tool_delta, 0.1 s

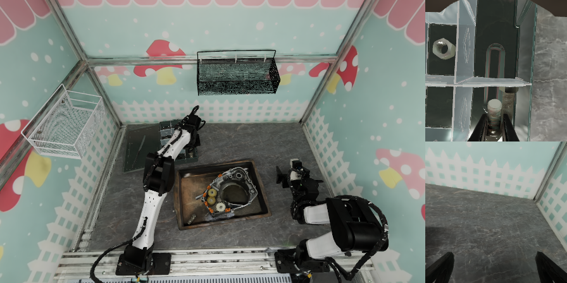R 367 774 457, -1 21 98, 99 -15 5, 92. L -113 850 642, -8 92 38, 98 0 20, 14. Camera 886, 1 79 62, 100 -1 0

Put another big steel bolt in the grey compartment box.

R500500500 L507500498500503500486
